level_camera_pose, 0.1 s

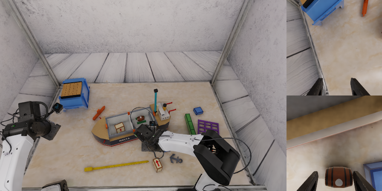R 41 834 381, -2 92 40, 100 2 -1, 61. L -428 664 389, -15 84 53, 88 36 -32, 44. Camera 865, 0 75 66, 100 1 0
R510709345498592540600502499061 L393666347485584553588536468044

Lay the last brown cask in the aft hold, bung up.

R511710345499592538600501500062 L393666347485584553588536468043
